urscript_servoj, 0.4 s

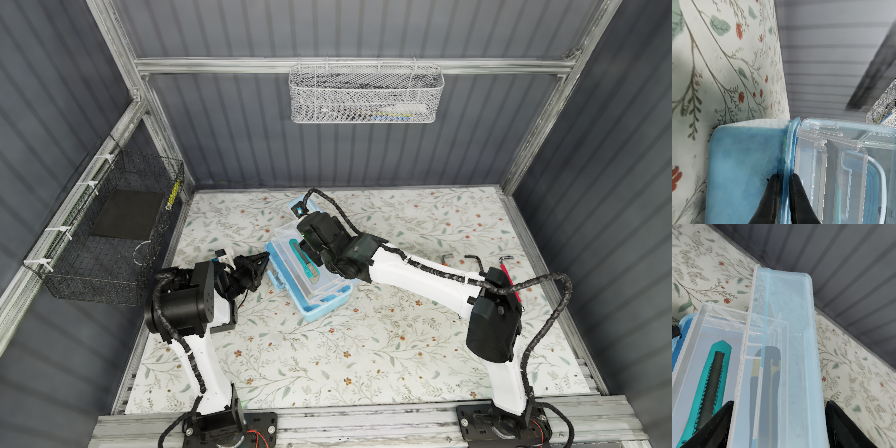R joints 55 118 106 -28 33 -2, 396 101 211, 80 20 -56, 47 -80 38, 59. L joints 10 115 31 71 44 -81, 422 263 71, 81 -56 -17, 15 -10 98, 7. Camera -120 84 879, 63 -3 -77, -4 -100 1
servoj([0.9522, 2.0652, 1.8470, -0.4928, 0.5812, -0.0416]) # right
rq_move(88) # right
servoj([0.1780, 2.0046, 0.5390, 1.2358, 0.7628, -1.4137]) # left
rq_move(236) # left

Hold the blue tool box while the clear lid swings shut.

servoj([1.1204, 2.2912, 1.9468, -0.3946, 0.9190, -0.2800]) # right
rq_move(95) # right
servoj([0.1775, 1.9963, 0.5347, 1.2389, 0.7349, -1.4246]) # left
rq_move(255) # left
